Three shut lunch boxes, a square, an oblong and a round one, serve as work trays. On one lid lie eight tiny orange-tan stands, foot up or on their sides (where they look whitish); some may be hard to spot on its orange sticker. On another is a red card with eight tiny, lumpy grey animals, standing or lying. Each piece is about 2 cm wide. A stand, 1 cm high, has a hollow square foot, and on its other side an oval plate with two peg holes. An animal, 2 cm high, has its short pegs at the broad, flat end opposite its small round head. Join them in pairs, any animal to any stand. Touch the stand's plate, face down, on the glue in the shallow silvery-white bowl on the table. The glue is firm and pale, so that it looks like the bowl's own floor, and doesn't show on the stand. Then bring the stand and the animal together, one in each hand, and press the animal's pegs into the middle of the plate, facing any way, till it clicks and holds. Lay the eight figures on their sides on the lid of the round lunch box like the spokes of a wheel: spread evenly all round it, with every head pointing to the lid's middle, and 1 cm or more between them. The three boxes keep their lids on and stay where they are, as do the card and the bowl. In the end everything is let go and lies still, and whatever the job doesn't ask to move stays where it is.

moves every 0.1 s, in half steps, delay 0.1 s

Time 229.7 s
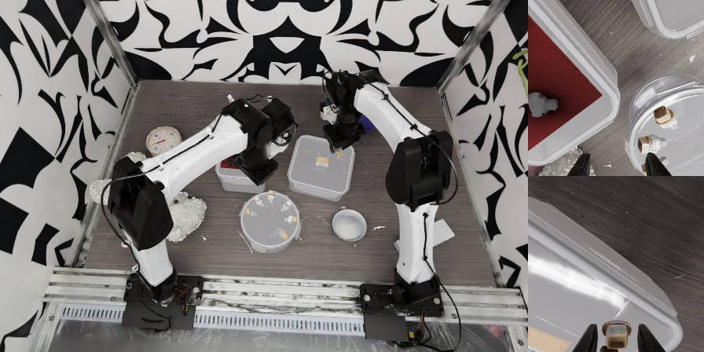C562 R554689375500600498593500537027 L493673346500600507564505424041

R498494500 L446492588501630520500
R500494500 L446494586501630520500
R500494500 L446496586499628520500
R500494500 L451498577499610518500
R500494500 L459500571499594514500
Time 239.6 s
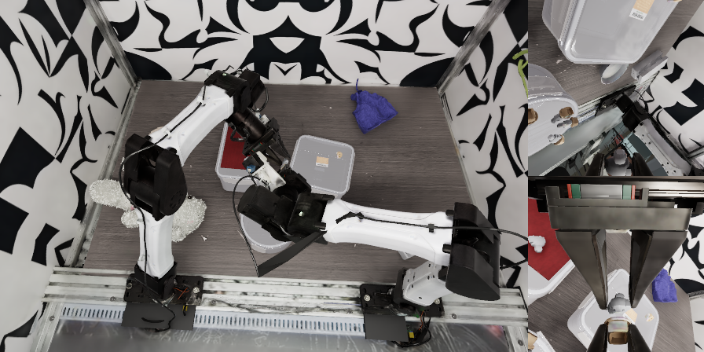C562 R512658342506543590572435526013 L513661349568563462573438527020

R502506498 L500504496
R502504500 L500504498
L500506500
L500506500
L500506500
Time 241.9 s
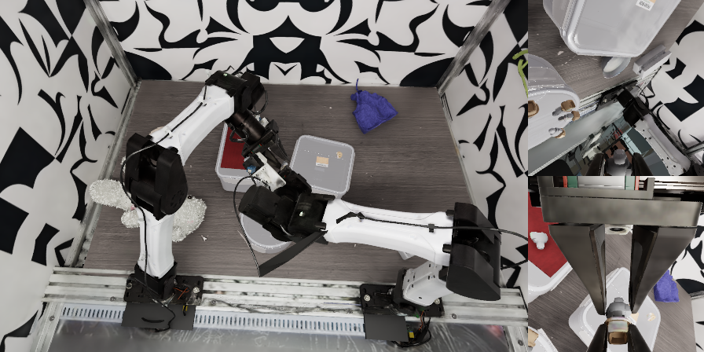C562 R512659342506544590571435527013 L512661347567562458574439529020

R496502500 L497494482494502500490
L497496484
L497496486
L497496486
L499496486
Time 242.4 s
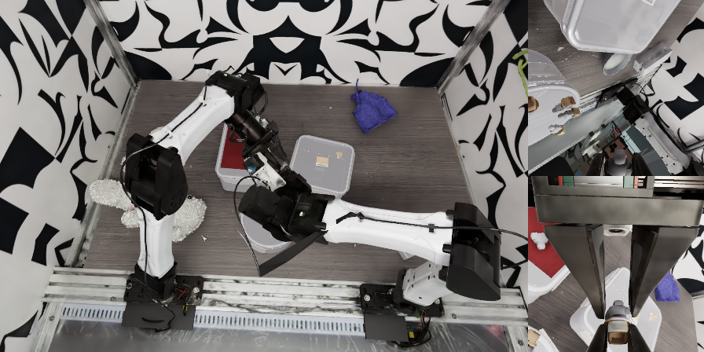C562 R512659342505544590572436527013 L512661346567561457574439529020

L499496488
L499498490
L500496494
L498496494
L498494496
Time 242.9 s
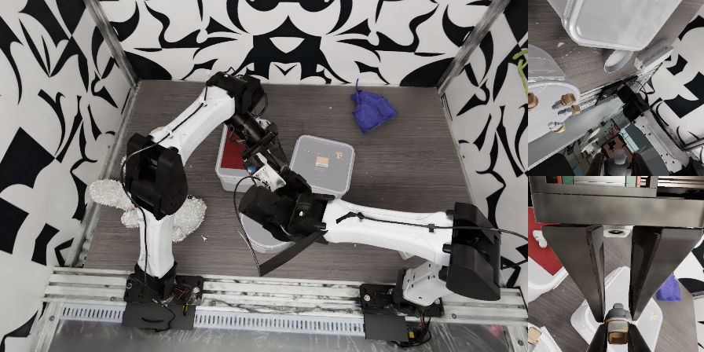C562 R512660342505545589571436528013 L512661345567560456574440530020

L500496496
R498498502 L500494496
R498498502 L500494496
R498496502 L498494496
R498496502 L500494496
L500496496
L500496496
L500498496
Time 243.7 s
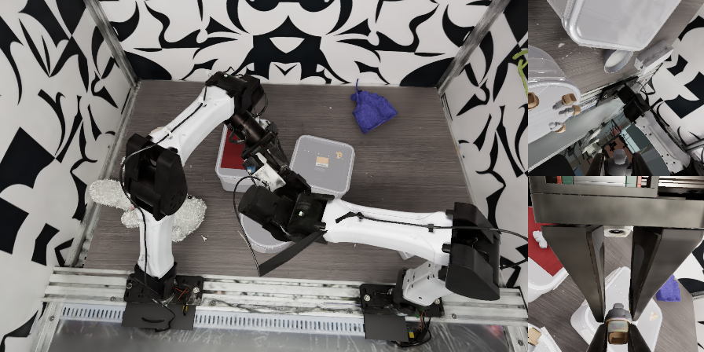C562 R512659342505545589571436528013 L512661345566561456574440529020

L500498496
L500498496
R500498496500498500490 L499506514506498502490
R499496492500498498490 L496516532514498503490
R499496492500498498521 L496516532514498503490
R502496494500498498521 L496514532512498501490
R504496494500498498517 L498514532514498501490
R506502494 L498514532512498501490
R507502491498498494500 L498514532512498501490
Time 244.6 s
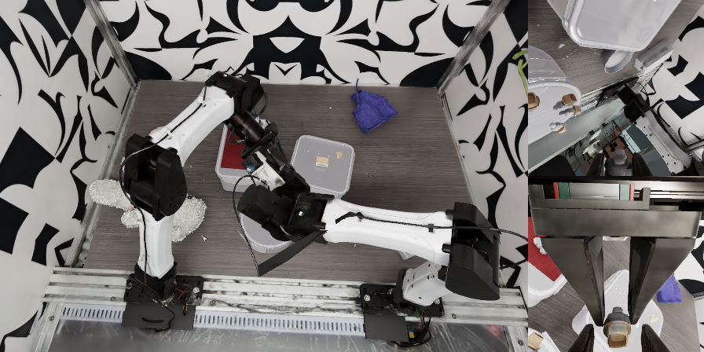C562 R511659342504544590573437527033 L512661345566561457574440529020

R509504491497498492500 L498514532512498501490
R509502489497498492500 L498514532512496501490
R507500485498496494500 L500514530510498501490
R507494478498494496500 L500516526506496502490
R506488474500492500500 L498516524
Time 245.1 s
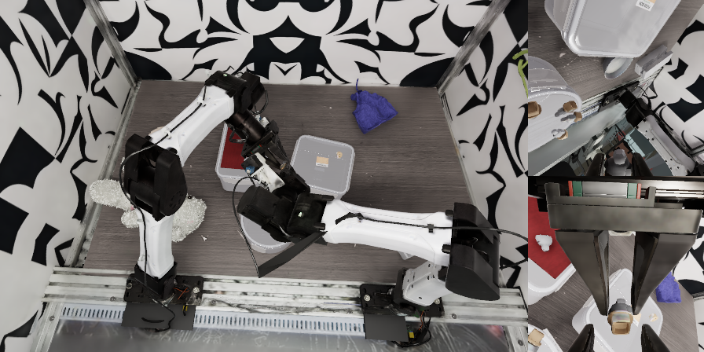C562 R511659341504544590572436528033 L512661347566563460574438526020

R514482467500492502500 L493526522504500506490
R524482466500492504500 L489534521509504511490
R560488472500498502500 L476542496527518520490
R595496478500504502500 L464548470542532529490
R635502487500512504500 L452550435557550538490
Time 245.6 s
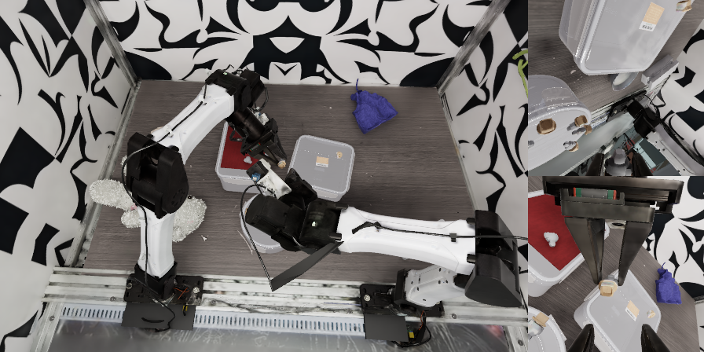C562 R515656336499543590572438530033 L510666350561570464578440518020

R658504495503518508500 L448536409569566541490
R670508501505528512500 L445528399575580541490
R668510499505530514500 L440528408577586543490
R646510498505530514500 L438538414573592543490
R634512499505530512500 L438542418569594543490
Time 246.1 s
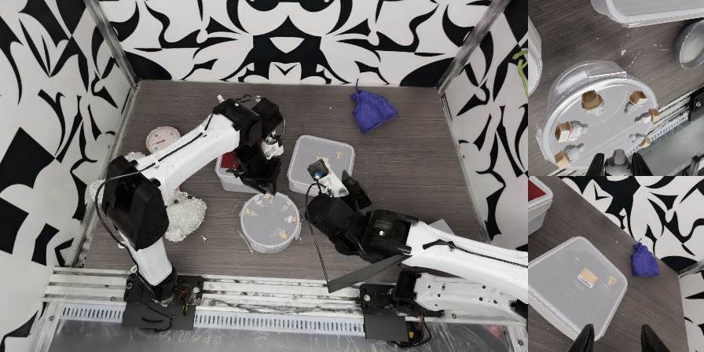C562 R546655335510540591581443516033 L502673330527593477584465459020

R588514498503520508500 L449538429557582536490
R554518496500512504500 L458532441544568529490
R522516497 L472528472527542520490
R508516497 L479530489513524517490
R504512498 L486526501507510514490
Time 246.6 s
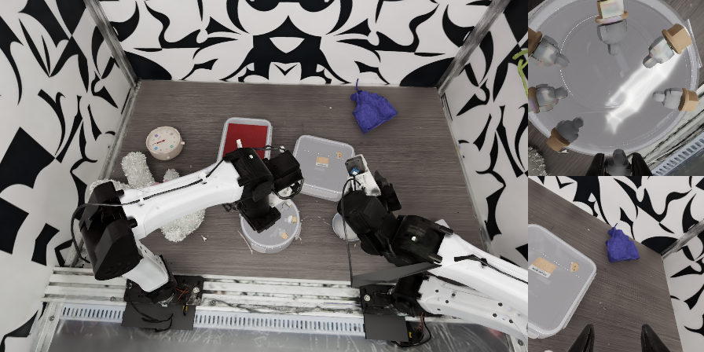C562 R561655335520537591585447503033 L496679314503600496558495419020

R504512498 L488526501503504512490
R504512498 L486528499499502512490
R504512498 L488530497497502512490
R502510498 L488528495497502512490
R500508498 L488526495497500512490
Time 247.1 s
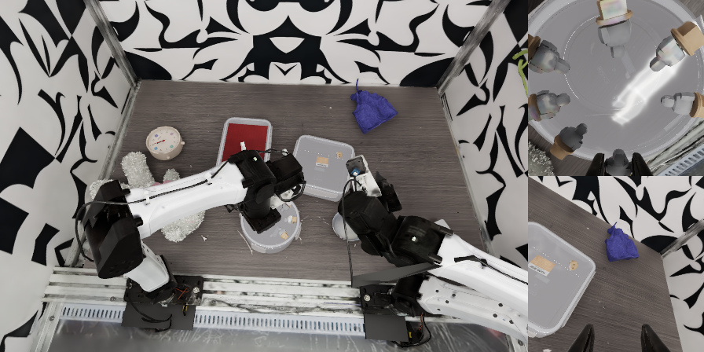C562 R562656335520538590585447503033 L495681315500600498556498417020

R498504500 L488522495497500510490
L488518495499500508490
L488516495499500508490
L488516495499500508490
L488516495499500508490
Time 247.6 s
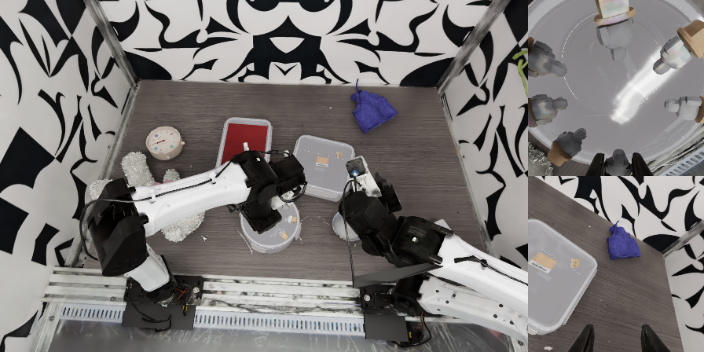C562 R562657335520539590585447504033 L495682315498600497556499417020

L490514495498500506490
L492508497
L498504498
hold
hold
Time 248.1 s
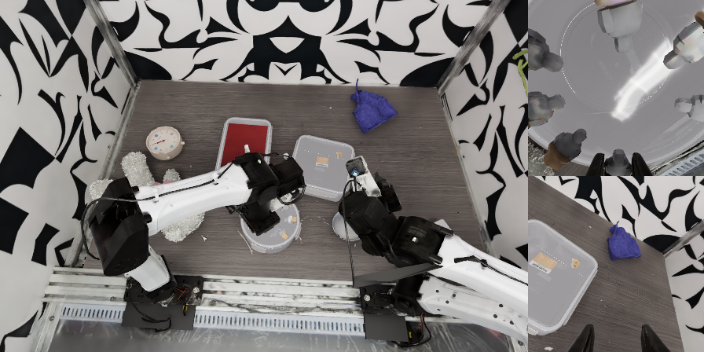C562 R562657335519539590585447504033 L494684315495600497556500417020

hold
R498514500488498495500 L500500498500500500514
R494526502477496490500 L500500500500500500510
R489552519441496482500 L500500500500500500508
R484566533412498480500
R478578556385504492500 L498486506502510496500
R472590558368508505500 L497474512505522492500
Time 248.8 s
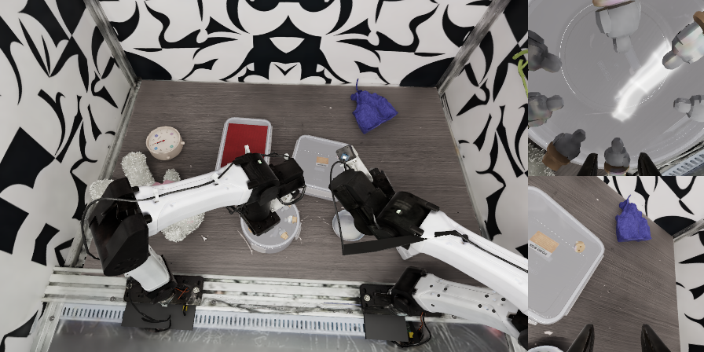C562 R561663342526560576581444517033 L494684314495600497555500417030

R468588560368512527500 L495460540509548489512
R462582555371516545500 L490446567513570489512
R467576548391518551500 L489442601513588491507
R471566546411518552500 L488444617514602497500
R479546515438512538500 L484458621512614505500
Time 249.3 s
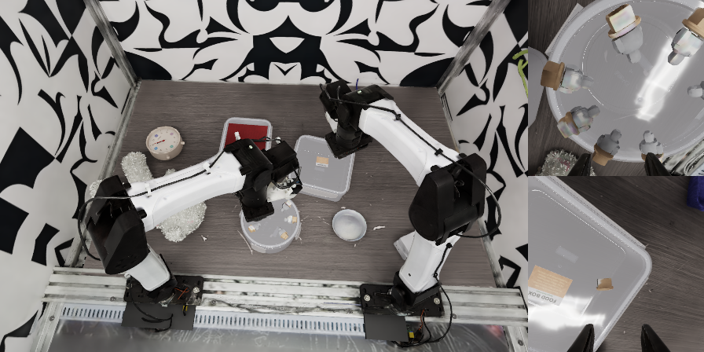C562 R556680370513598512594484530033 L493677328500600504521504402040

R484526495458506527500 L482472619509620511500
R488508469471500514500 L480476616507624516500
R486500467478498507500 L480472618509626515500
R490504471482498503500 L483472605509610513500
R494508474484498501500 L484476593507596514500
